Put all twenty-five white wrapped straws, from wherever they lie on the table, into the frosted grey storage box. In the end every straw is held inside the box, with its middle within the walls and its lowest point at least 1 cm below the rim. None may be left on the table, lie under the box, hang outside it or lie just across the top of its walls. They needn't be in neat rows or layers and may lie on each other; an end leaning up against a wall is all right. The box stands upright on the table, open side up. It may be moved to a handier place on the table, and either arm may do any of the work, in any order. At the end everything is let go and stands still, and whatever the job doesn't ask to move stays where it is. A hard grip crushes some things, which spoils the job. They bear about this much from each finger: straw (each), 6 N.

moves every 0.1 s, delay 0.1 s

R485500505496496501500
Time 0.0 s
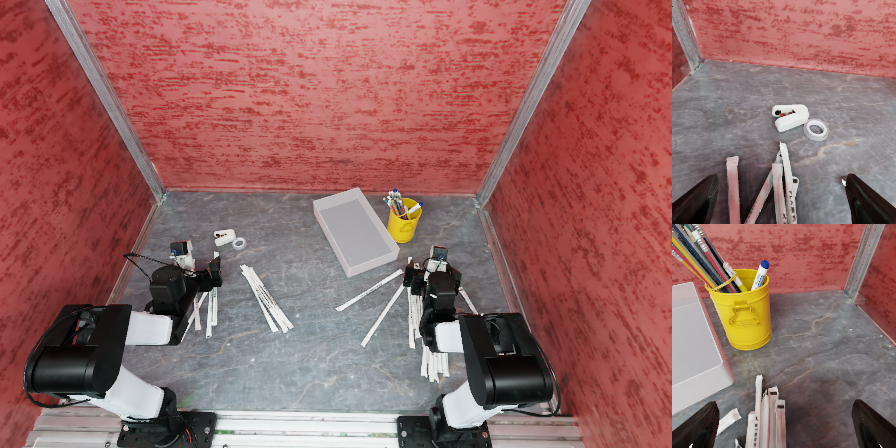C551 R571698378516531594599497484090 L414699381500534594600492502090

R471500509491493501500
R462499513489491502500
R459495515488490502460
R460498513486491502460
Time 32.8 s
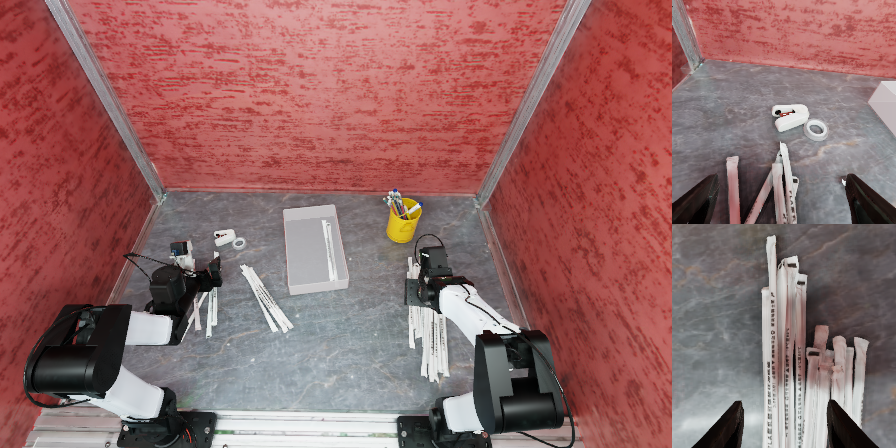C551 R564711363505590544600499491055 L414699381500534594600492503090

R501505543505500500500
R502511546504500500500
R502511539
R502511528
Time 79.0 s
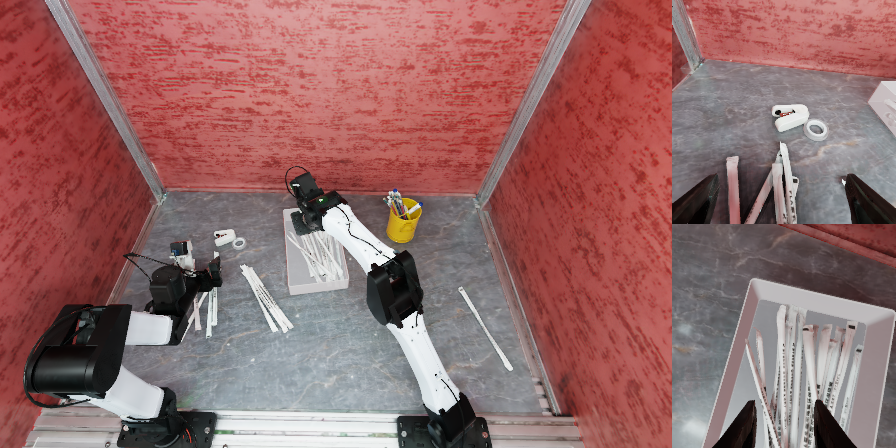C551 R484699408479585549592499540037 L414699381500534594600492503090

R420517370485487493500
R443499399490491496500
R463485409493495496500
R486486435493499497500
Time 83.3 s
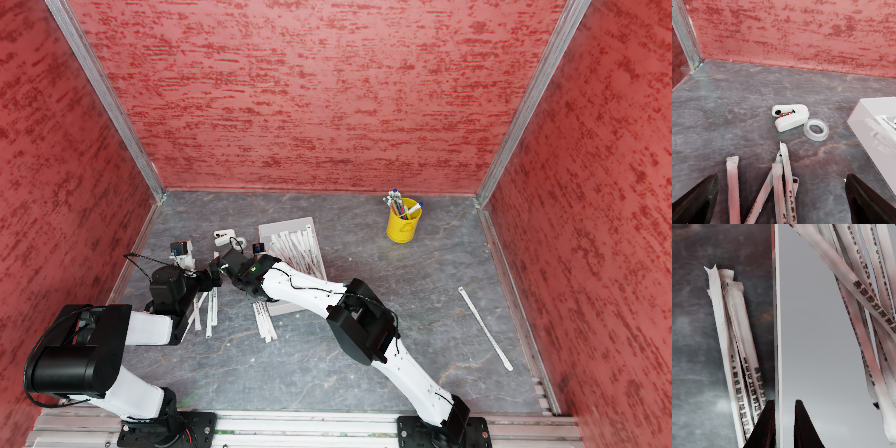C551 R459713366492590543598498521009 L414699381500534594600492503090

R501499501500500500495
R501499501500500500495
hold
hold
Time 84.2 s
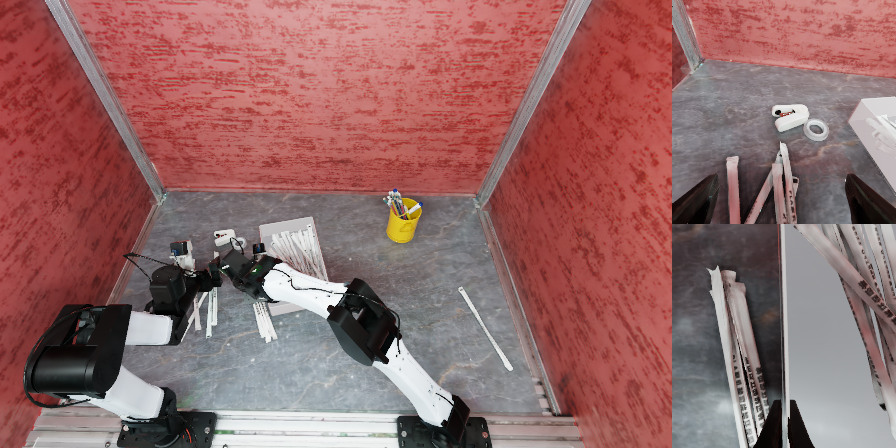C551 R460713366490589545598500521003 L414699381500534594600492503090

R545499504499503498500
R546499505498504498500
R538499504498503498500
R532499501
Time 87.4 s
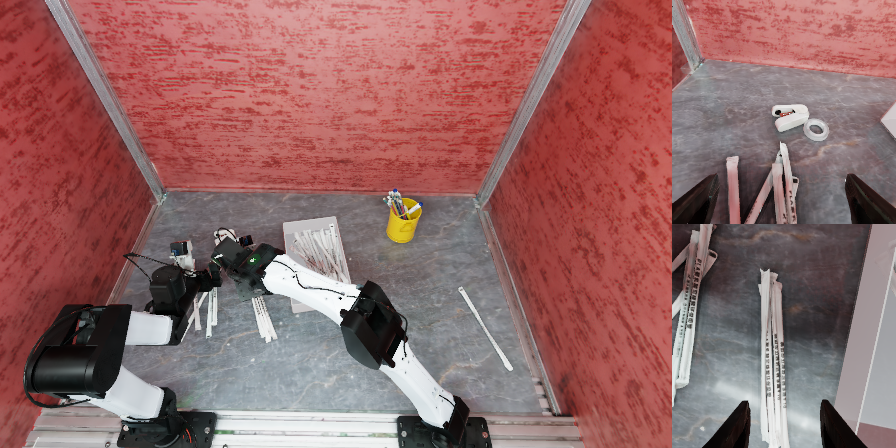C551 R456699361484591539592500538046 L414699381500534594600492503090

R489517494498497498500
R491517495498498498500
R492516496
R492516497
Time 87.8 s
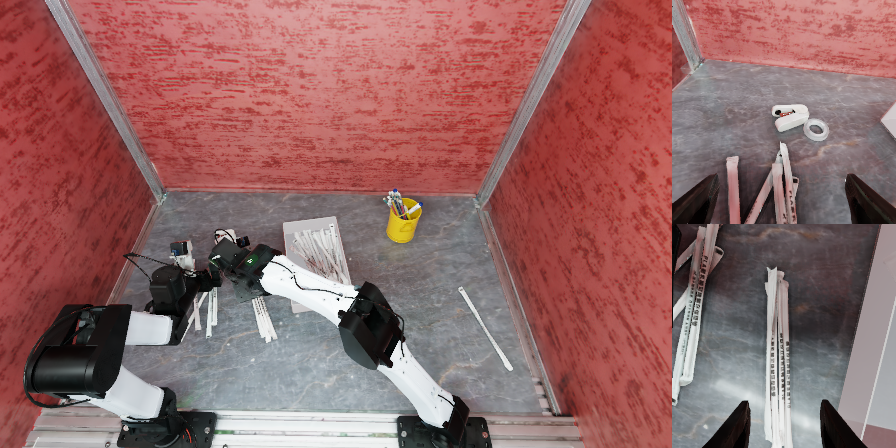C551 R455699360484591539592500540046 L414699381500534594600492503090

R492516497
R494515496
R496510497
R498502499
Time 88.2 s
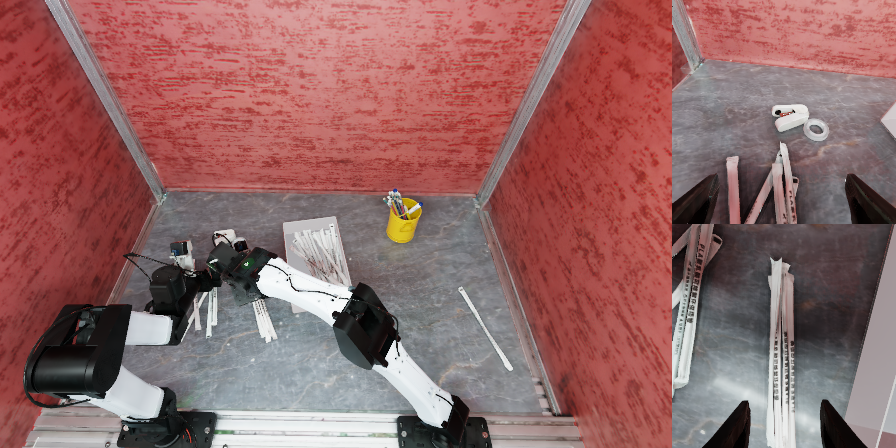C551 R454704359485592537591498541046 L414699381500534594600492503090

R499498501
R499497502
R499497502
R500497502
hold
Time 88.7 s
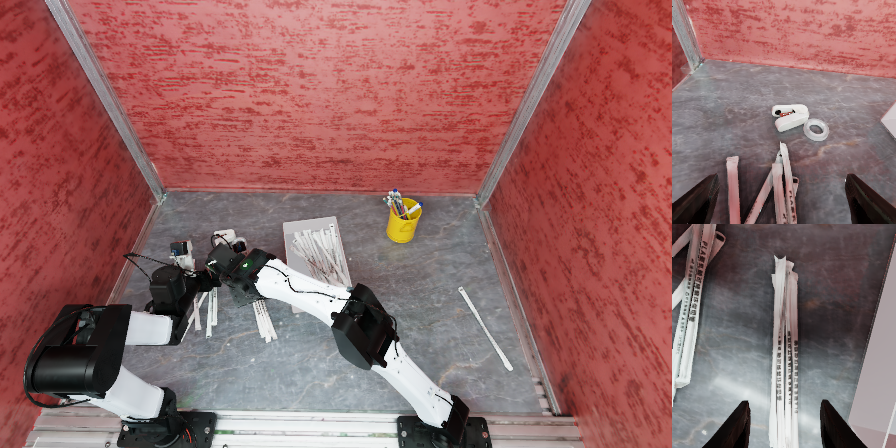C551 R453703359484592537591499541046 L414699381500534594600492503090

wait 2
R498514504
R495529509
R494531508
R496542507
R498545506
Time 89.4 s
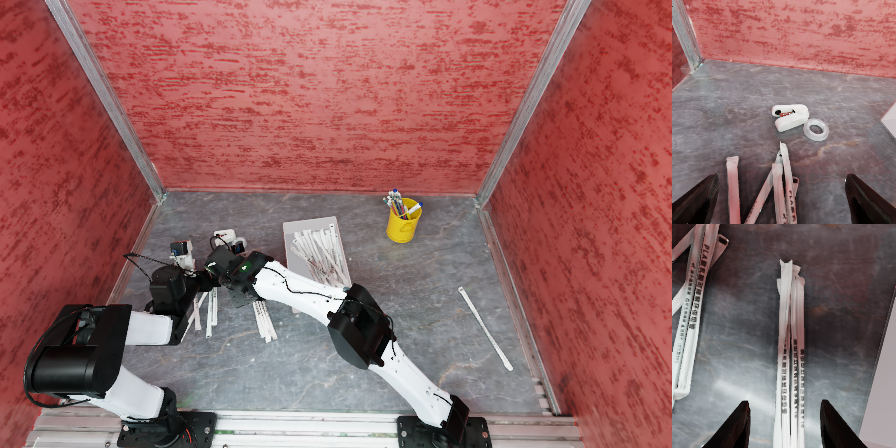C551 R451709360484591537591499541046 L414699381500534594600492503090

R499538506
R499531505
R500522504
R500517504
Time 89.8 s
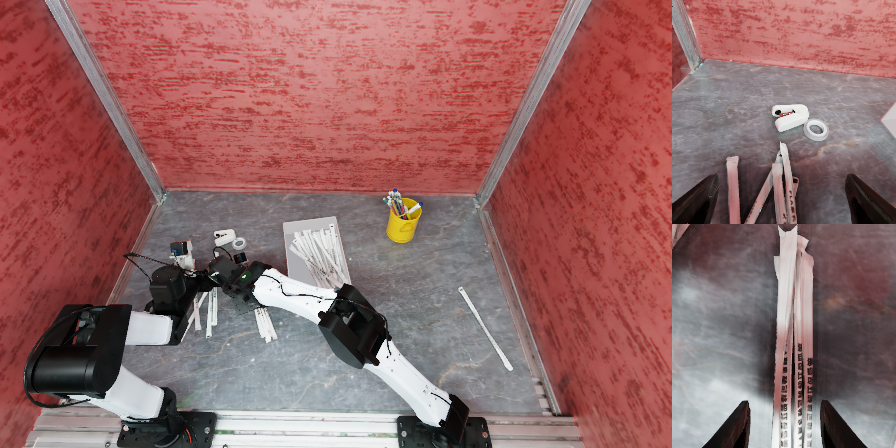C551 R451718361484592537591499541046 L414699381500534594600492503090

R501515504
R503516503
R504517502
R505517502
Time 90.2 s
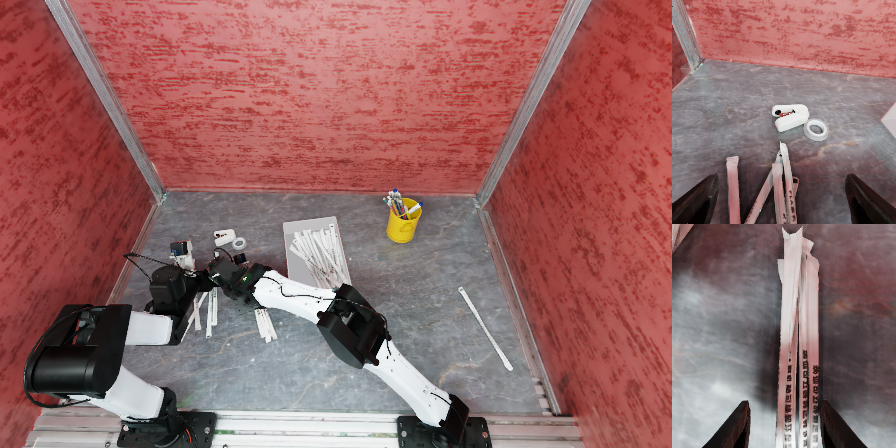C551 R450719361483591538591500541046 L414699381500534594600492503090

R505515502
R505513502
R505512502499500498495
R505512501499500498495
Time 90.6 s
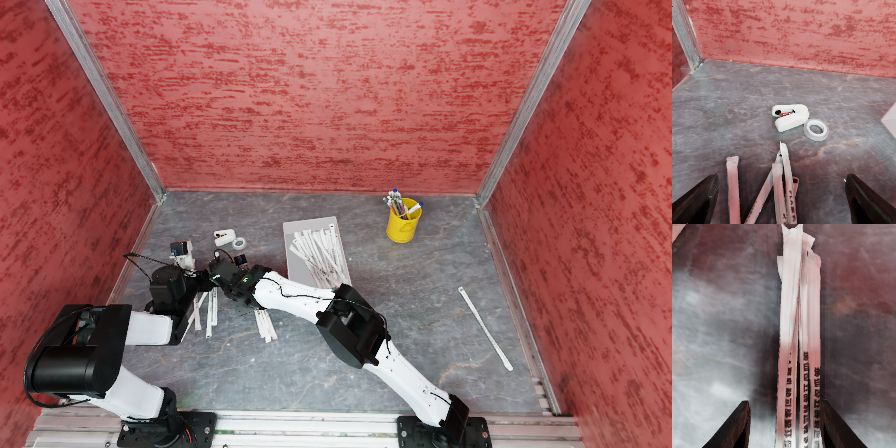C551 R450720361483591538591500542045 L414699381500534594600492503090

R506512501499500498495
R505512500499500498495
R504511499499500498495
R503508499499500498495
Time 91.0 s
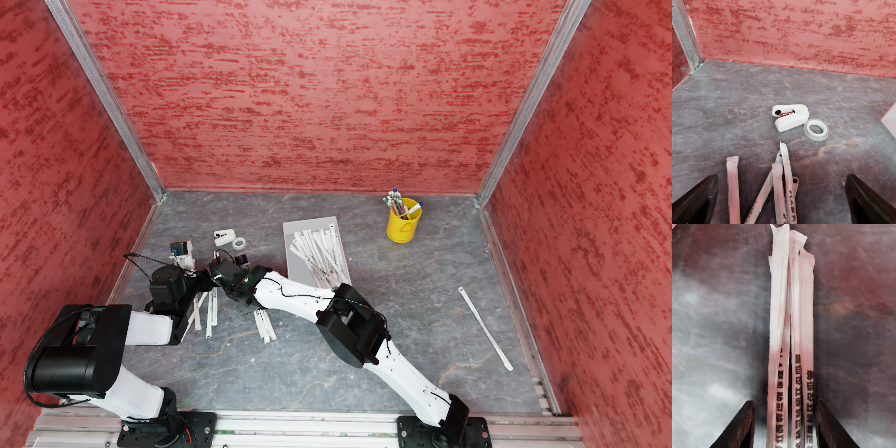C551 R451722362484591538591499542038 L414699381500534594600492503090

R502505499499500499495
R502505499499500499495
R501505498499500499495
R501505498499500499495
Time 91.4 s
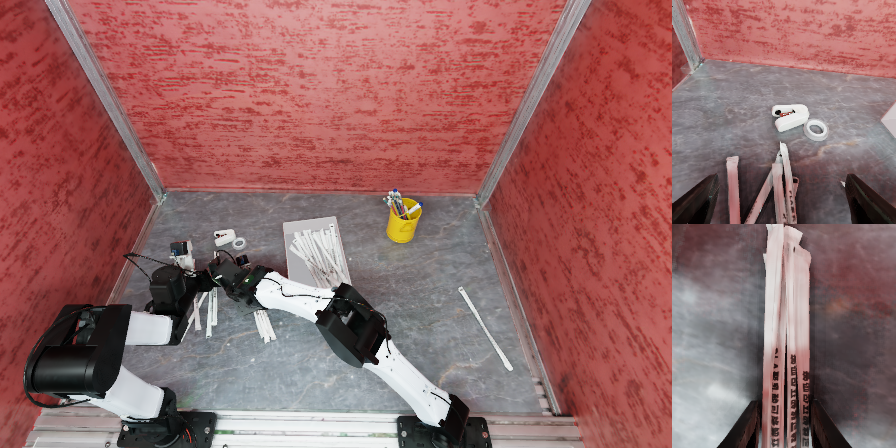C551 R451722362484591539591498541032 L414699381500534594600492503090

R501504498499500499495
R501504498499500499495
R501504498499500499495
R501504498499500499495
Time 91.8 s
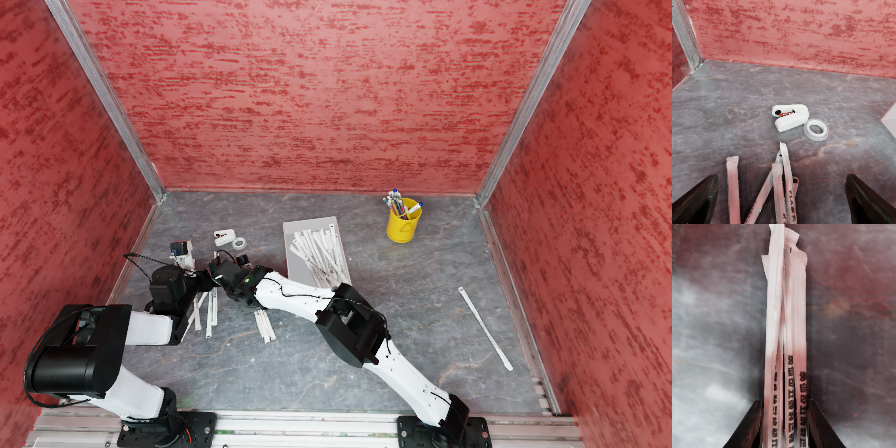C551 R451722362484591539591498541028 L414699381500534594600492503090

R501504498499500499495
R500498498499500500509
R499491499500500501500
R498486499
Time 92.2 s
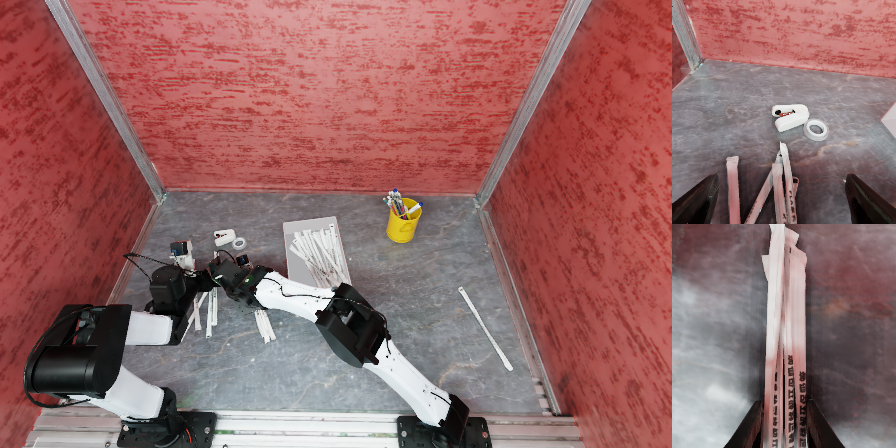C551 R451722362484591539591498541028 L414699381500534594600492503090

R498480500501500503500
R497465500501500503500
R497450500501500503500
R497451500501500503500
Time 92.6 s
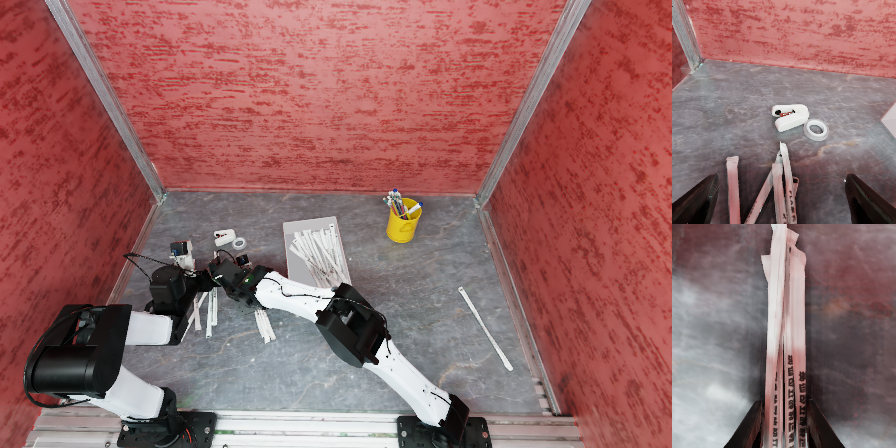C551 R451721361485592537591498542028 L414699381500534594600492503090

R496456503503500504500
R498467503503500503500
R499470503503500503500
R496469504504501504500
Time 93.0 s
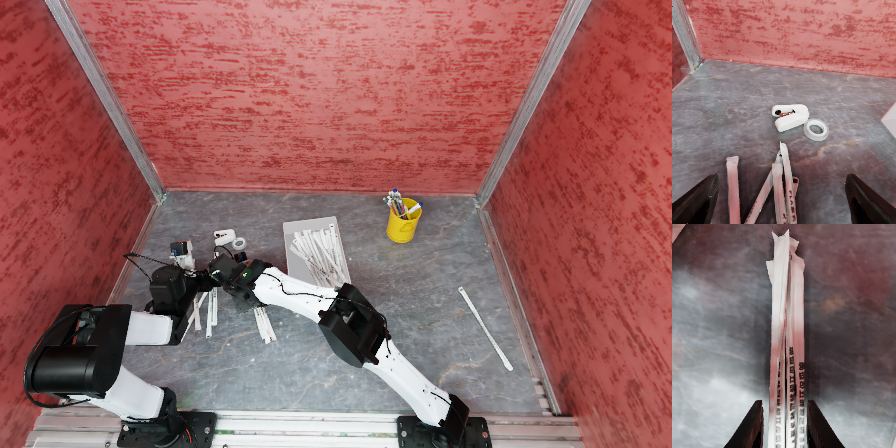C551 R451718361485592535591498542028 L414699381500534594600492503090

R495468505505501505500
R495469506505501505500
R496473505505501504500
R497475505504501504500
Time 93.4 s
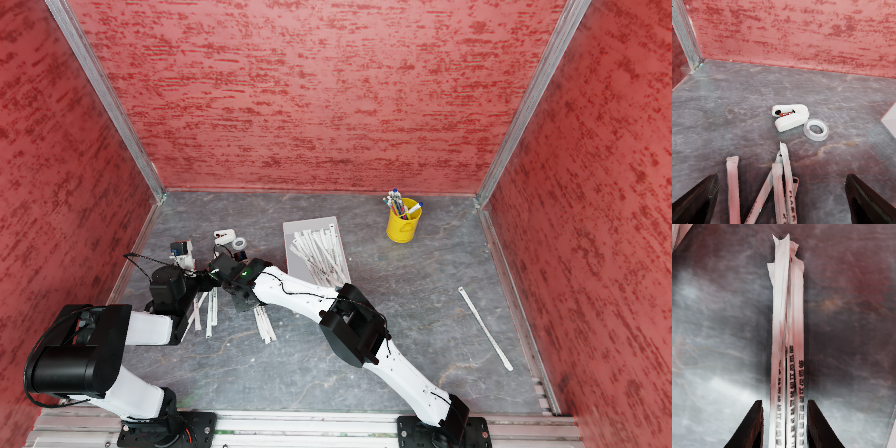C551 R451715361484592536591499542028 L414699381500534594600492503090

R497479504504501503500
R499488502502500502500
R500498501
R501506499
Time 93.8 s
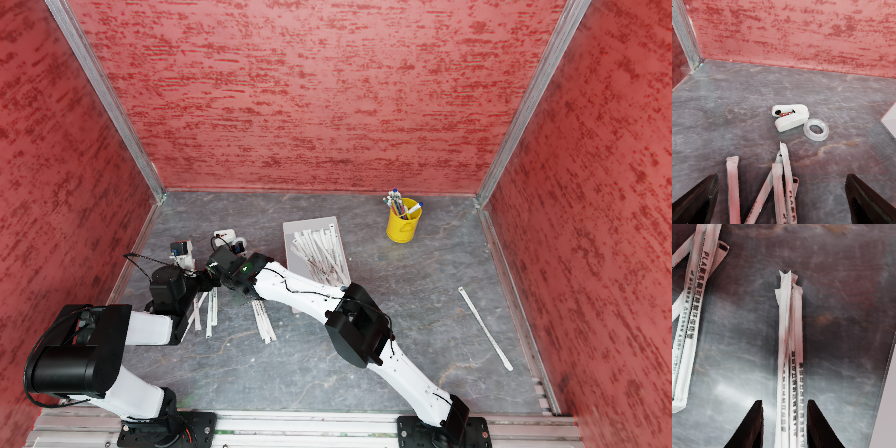C551 R450708362481590539591501541028 L414699381500534594600492503090

R501507499
R501507499
R501507499
R501507499
R501507499
R501507499
R501507499
R501506499
R501506500500500499516
R501505500500500499516
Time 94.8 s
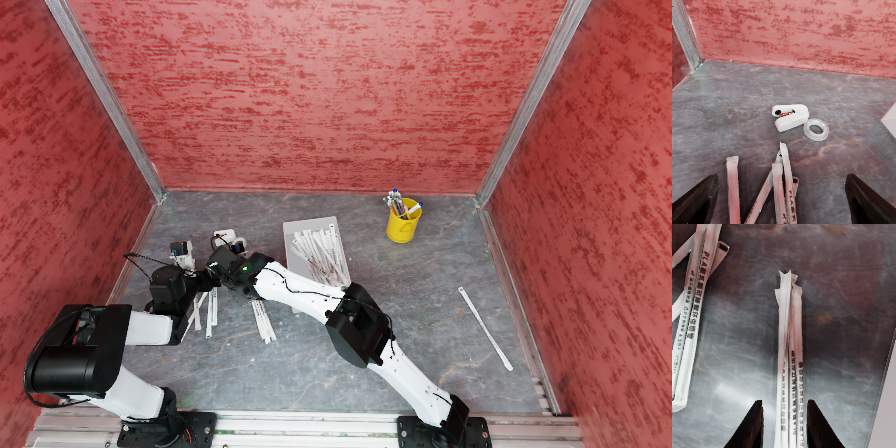C551 R450709362481590539591501541033 L414699381500534594600492503090

R500504500500500500509
R499502500
hold
hold
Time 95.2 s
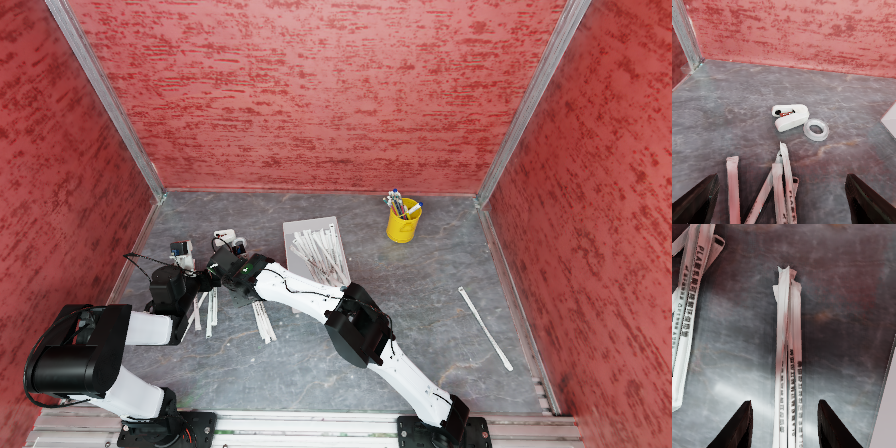C551 R450710362482590539591501541042 L414699381500534594600492503090

R496507510499500498500
R493514518498500496500
R493522520498500496500
R502530514497500495500
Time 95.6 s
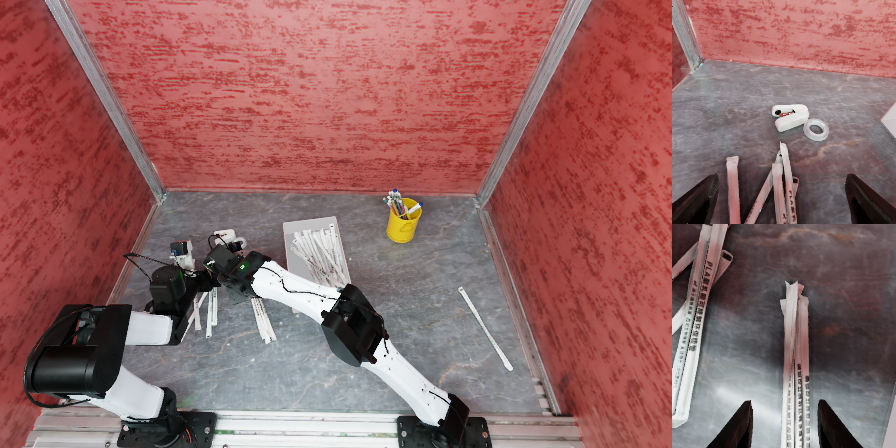C551 R445712367480589540591502541042 L414699381500534594600492503090

R509528504496500495500
R504520501498500498500
R501515499
R500514499
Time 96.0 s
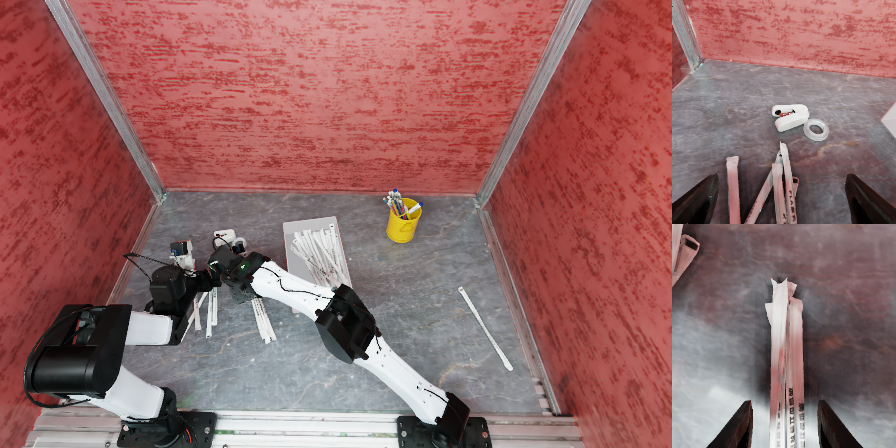C551 R448720368485591538591498541042 L414699381500534594600492503090

R499509500
R497505501
R498504500
R499505499
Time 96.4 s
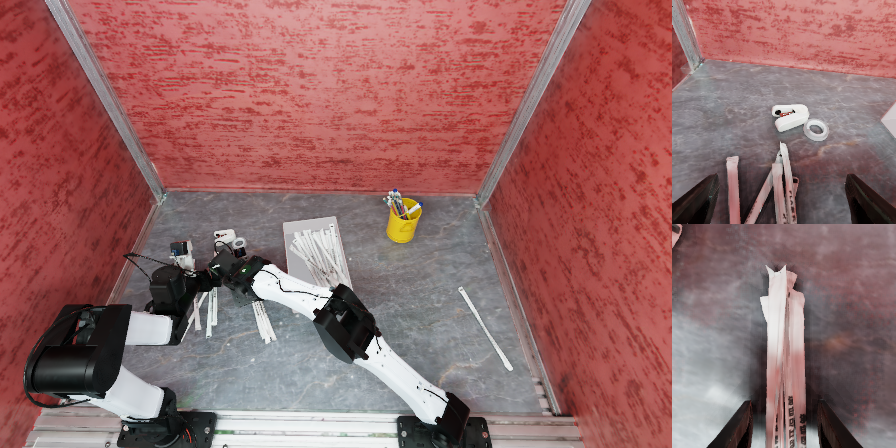C551 R448722368485591538591498541042 L414699381500534594600492503090

R500505499
R501505498
R502505497498499499495
R502505497498499499495
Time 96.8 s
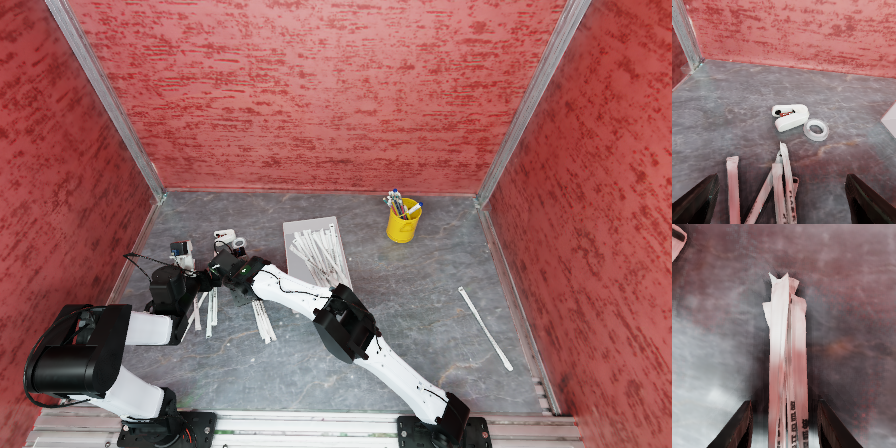C551 R448722369484591539591499541041 L414699381500534594600492503090

R502506497498499499495
R501505497498499499495
R501505496497499499495
R502505496497499499495
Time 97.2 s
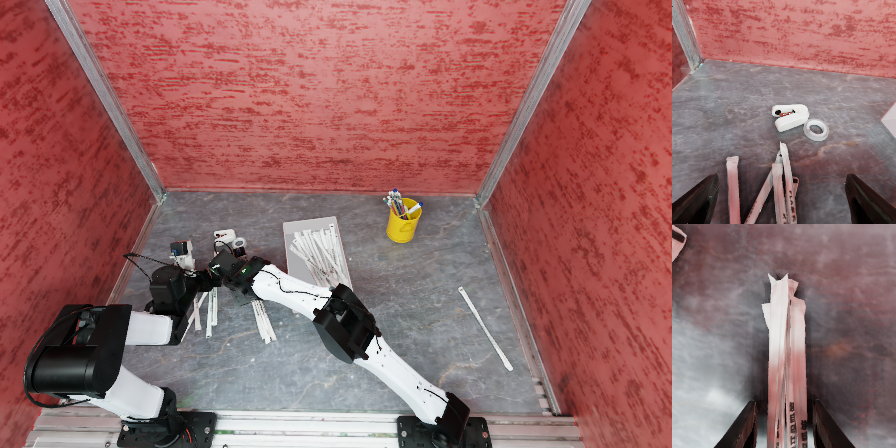C551 R448722369484590540591498541035 L414699381500534594600492503090

R502505497498500499495
R502505497498500499495
R502505497498500499495
R501505496498500499495
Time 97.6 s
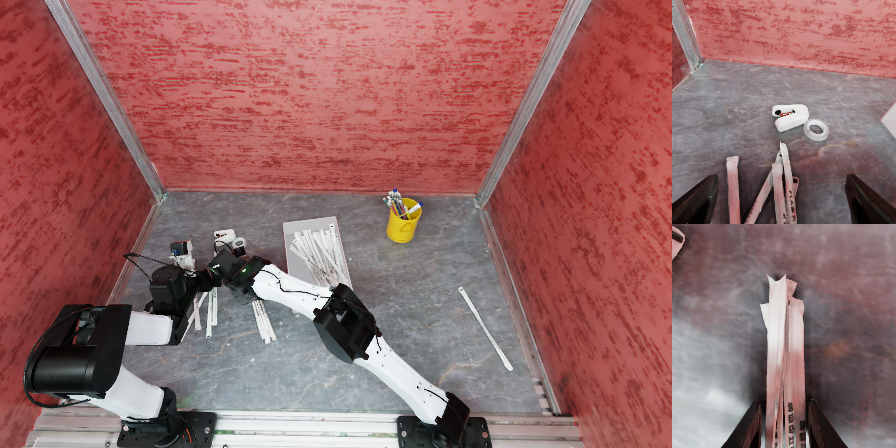C551 R448722369484590540591498541029 L414699381500534594600492503090

R501505496498500499495
R500504496498500499495
R500504497498499500495
R499504497498499500495
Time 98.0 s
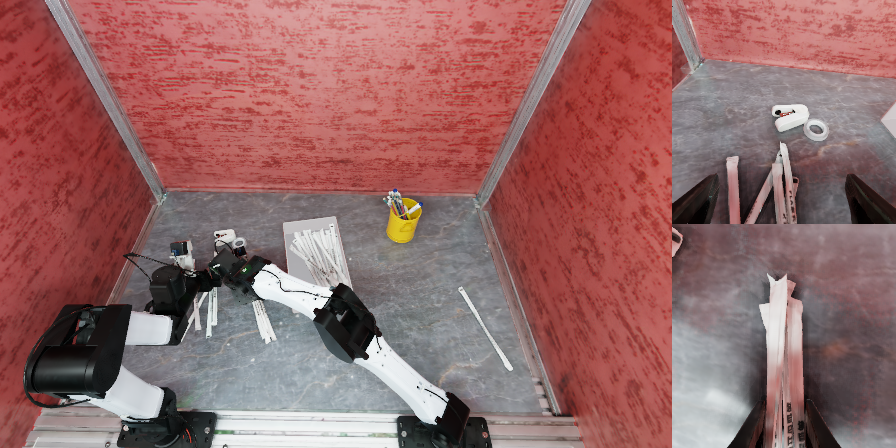C551 R448722369484591540591498541024 L414699381500534594600492503090

R499504497498499500495
R500504497498500500495
R499498497499500500509
R498492498500499501500
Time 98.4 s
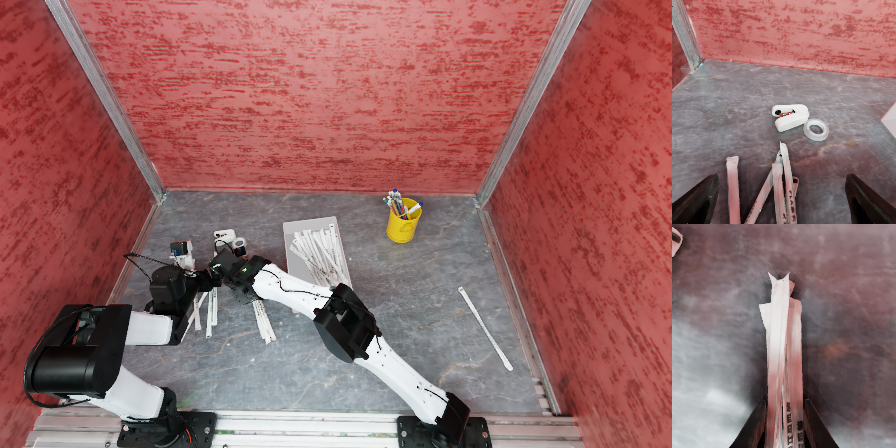C551 R448722369484591539591498541023 L414699381500534594600492503090

R498486499500500502500
R497480500501500503500
R497465499501500503500
R497451500
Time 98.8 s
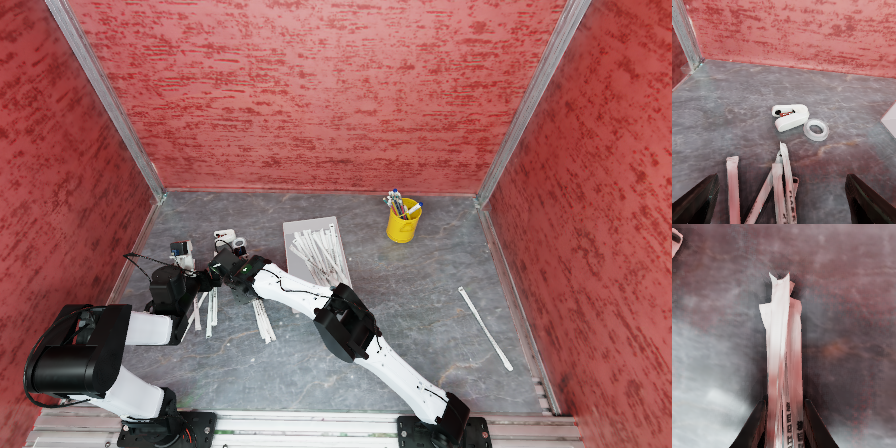C551 R448722368484591537591499541023 L414699381500534594600492503090

R497452502502500503500
R496461506505501503500
R501481504504501501500
R502487504504501500500
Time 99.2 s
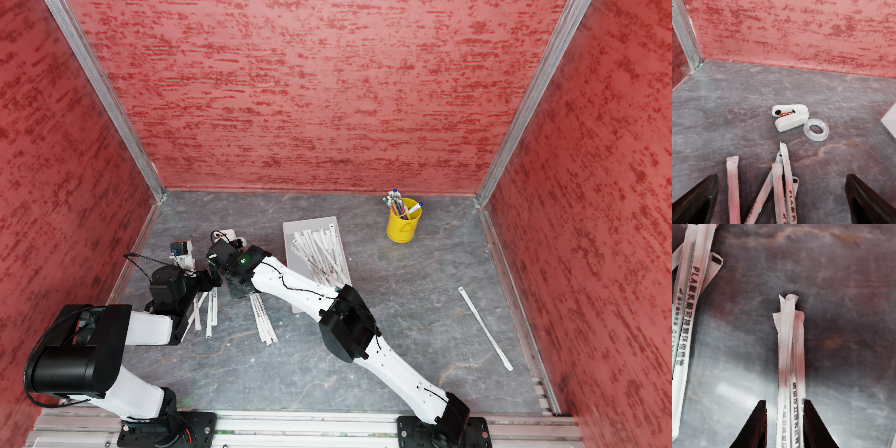C551 R448713367483592535591501542023 L414699381500534594600492503090

R499486507505501501500
R497483507505501502500
R497482508505501502500
R497485508505501502500
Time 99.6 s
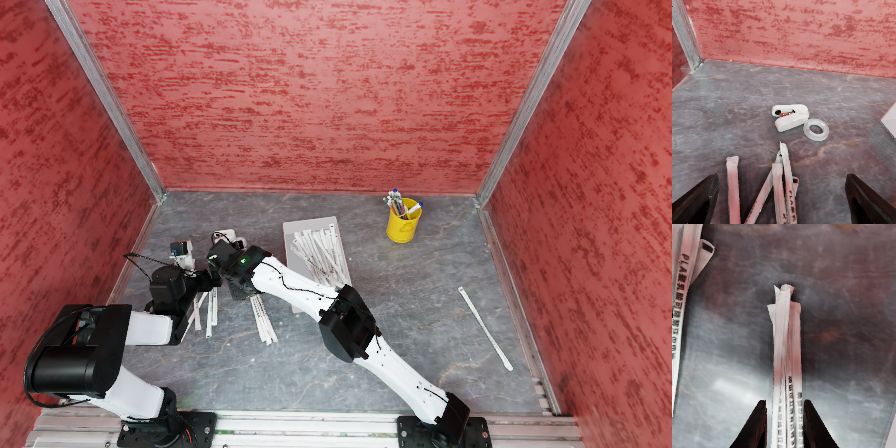C551 R448712367483592535591501542023 L414699381500534594600492503090

R499491506504501501500
R501497503
R500497502
R500498501
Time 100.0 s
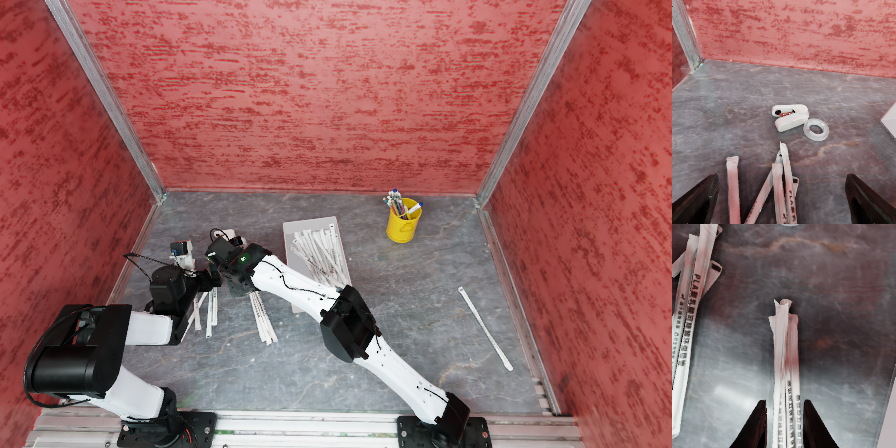C551 R448710369483591538591500541023 L414699381500534594600492503090

R499498501
R499498500
R499496500
R499496500
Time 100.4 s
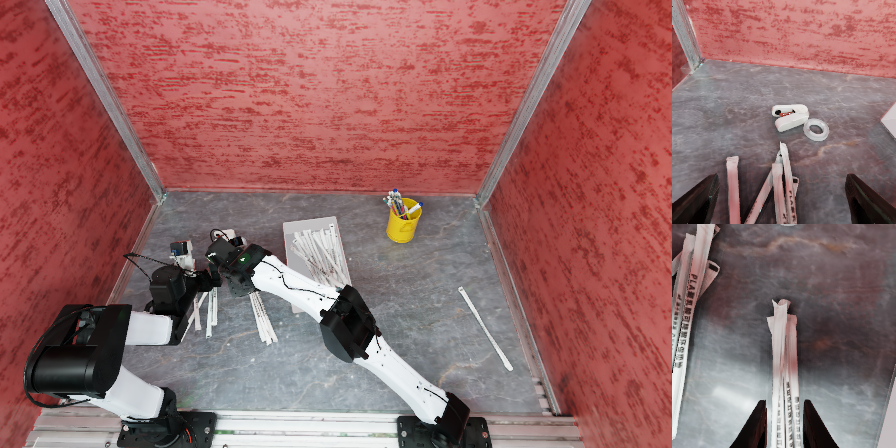C551 R448711369483591539591500541023 L414699381500534594600492503090

R500496500
R500496500
R499495500
R499495500
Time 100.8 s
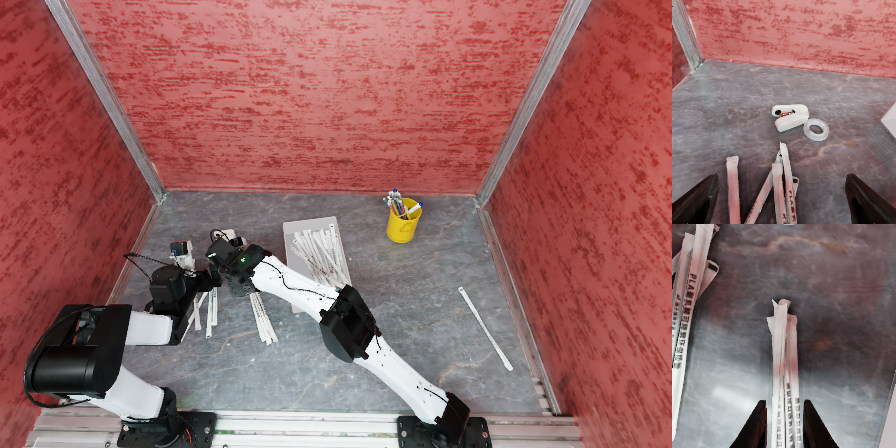C551 R448711369483591539591500541023 L414699381500534594600492503090

R499495500
R499495500500500501525
R499495500500500501525
R499495500500500501514
R499495500
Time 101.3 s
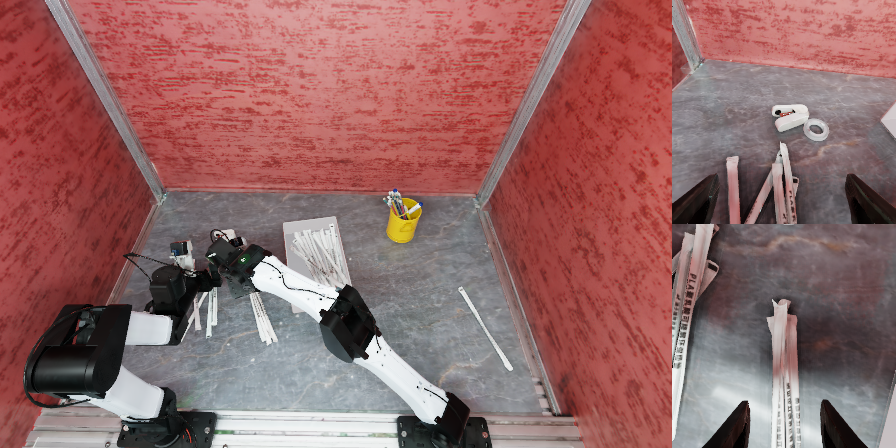C551 R448711369483591539591500541047 L414699381500534594600492503090

R499495500
R499496499
R506503486
R513511473499500498500
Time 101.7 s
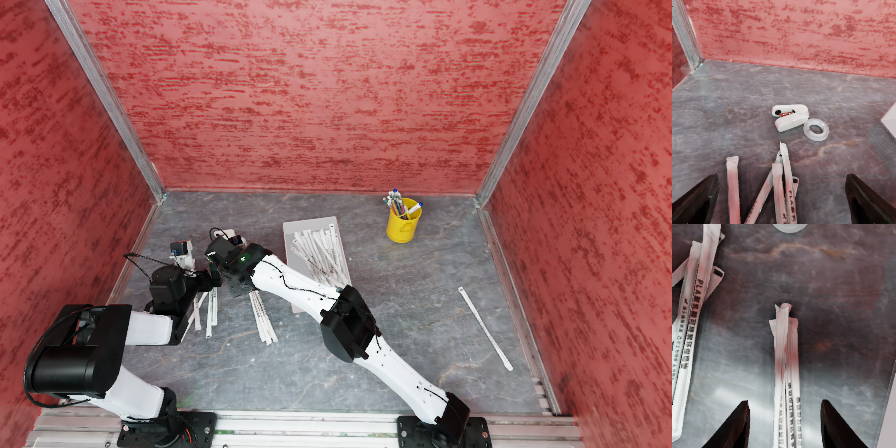C551 R448710369482590539591500541047 L414699381500534594600492503090

R513511475
R501513479
R498519485502501502500
R504527486
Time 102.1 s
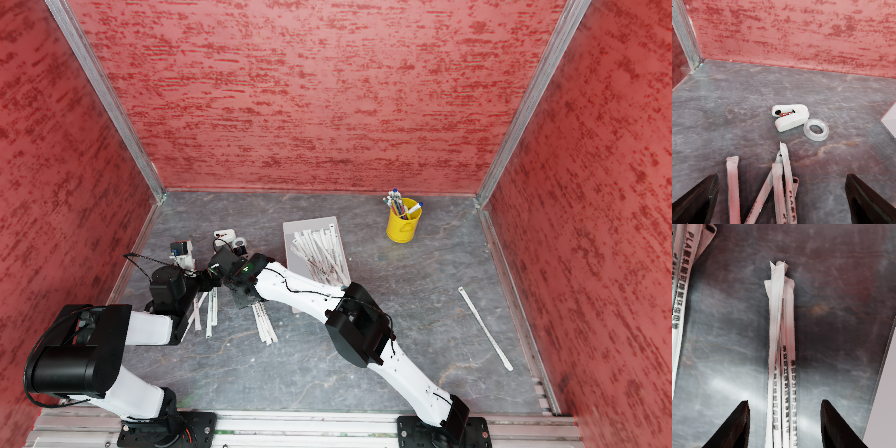C551 R452712359484592537591499542047 L414699381500534594600492503090

R504524491
R502522496
R500517500
R499515501
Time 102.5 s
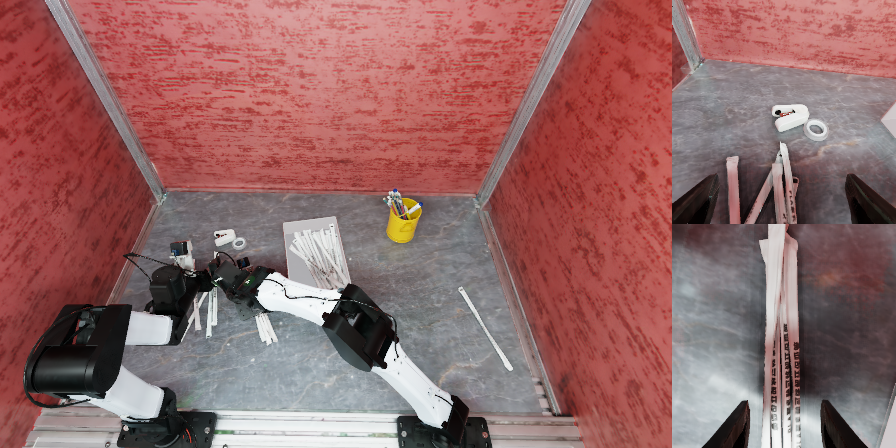C551 R454718357485592536591499542047 L414699381500534594600492503090

R500516501
R501517500
R502518499
R503520499
